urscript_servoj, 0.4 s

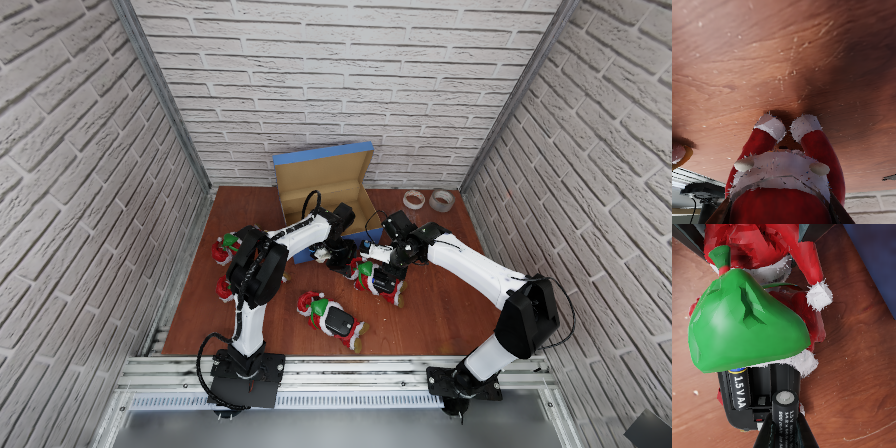R joints 37 96 78 -57 -4 -37, 282 -79 134, 16 20 -97, 96 -28 10, 13. L joints -32 111 85 -55 26 -107, 296 31 93, -12 -45 -88, 96 -28 1, 48. Camera -135 83 886, 61 1 -79, 7 -100 4
servoj([0.6506, 1.6672, 1.3543, -0.9928, -0.0676, -0.6521]) # right
rq_move(219) # right
servoj([-0.5522, 1.9403, 1.4768, -0.9541, 0.4611, -1.8733]) # left
rq_move(123) # left

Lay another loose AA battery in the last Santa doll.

servoj([0.6563, 1.7149, 1.3204, -0.9113, -0.1001, -0.6558]) # right
rq_move(230) # right
rq_move(137) # left
